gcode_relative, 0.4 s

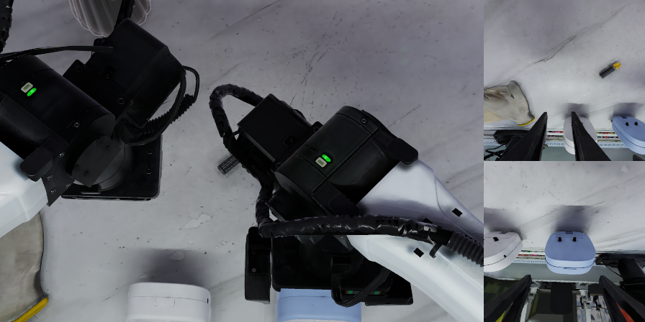R 144 -74 117, -42 1 -91, 1 -100 -2, 94. L 258 132 118, 3 2 -100, 1 -100 -2, 35. Camera 154 0 753, 19 1 -98, 4 -100 0

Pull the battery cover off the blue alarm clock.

T1 G91 G1 X0.0 Y0.3 Z0.1 A0.4 B-0.2 C-0.1 S94.8
T2 G91 G1 X-0.4 Y0.2 Z-0.6 A-0.1 B0.2 C0.0 S34.7
